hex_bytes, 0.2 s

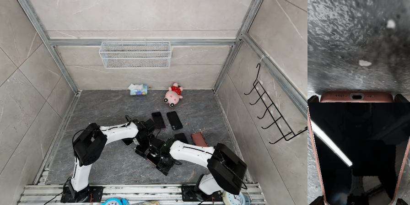R 78 861 251, 4 100 0, 61 -3 79, 72. L -23 870 329, 29 92 -24, 60 2 80, 82. Camera 888, 0 77 64, 100 0 0

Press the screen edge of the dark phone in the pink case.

8008008008008008003738008008008008008001D4
